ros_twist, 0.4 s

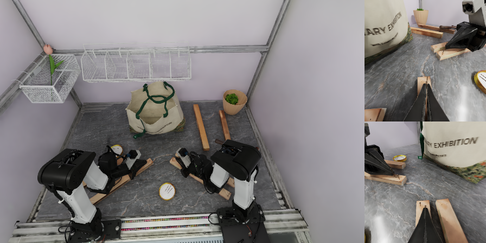R 270 -55 48, 65 66 -36, 71 -70 0, 0. L 273 118 46, 44 -83 -35, -88 -47 3, 0. Camera -135 -24 855, 63 -7 -77, -10 -99 2

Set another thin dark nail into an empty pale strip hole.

right_twist: {linear: {x: 0.018, y: 0.017, z: -0.010}, angular: {x: 0.00, y: 0.00, z: 0.00}}
right_gripper: {position: 0.000}
left_twist: {linear: {x: 0.010, y: -0.019, z: -0.009}, angular: {x: 0.00, y: 0.00, z: 0.01}}
left_gripper: {position: 0.000}
